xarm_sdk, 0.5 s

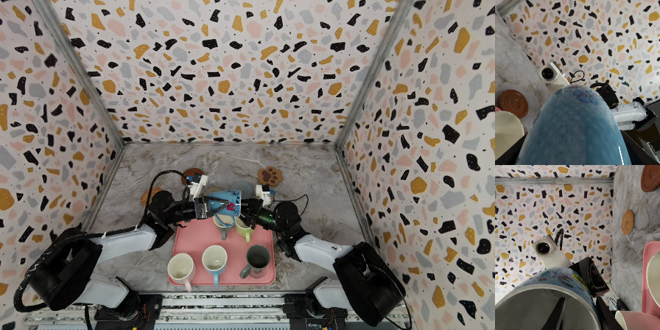R 255 -33 217, 41 91 2, 2 1 -100, 30. L 245 -3 242, 18 -98 6, -49 -4 87, 80. Camera -137 -56 886, 65 -2 -76, -1 -100 2
right.set_servo_cartesian([255.0, -33.0, 217.4, -89.0, -0.7, -24.0])
right.set_gripper_position(280)
left.set_servo_cartesian([245.4, -2.6, 242.2, 86.2, -29.0, 12.5])
left.set_gripper_position(739)

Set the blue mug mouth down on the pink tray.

right.set_servo_cartesian([257.5, -74.4, 210.1, -90.1, 0.5, -24.4])
right.set_gripper_position(298)
left.set_servo_cartesian([244.3, -1.6, 249.6, 84.7, -30.2, 13.3])
left.set_gripper_position(364)
